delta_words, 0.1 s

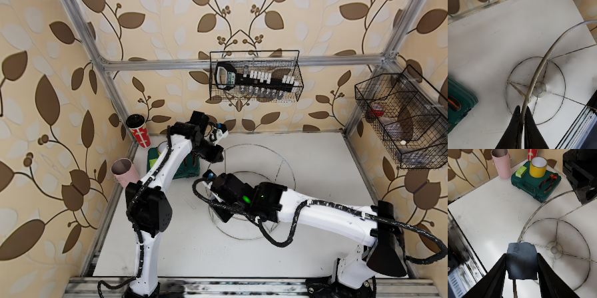R -48 657 350, -49 74 46, 67 -1 74, 43. L -44 685 549, 48 85 22, 74 -27 -61, 5. Camera 879, -3 75 66, 100 4 0

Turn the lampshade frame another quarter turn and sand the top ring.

R left 15 up 6 away 12 tipnear 1 cw 5 tipleft 3 close 43 L left 2 up 4 away 2 tipaway 1 close 5
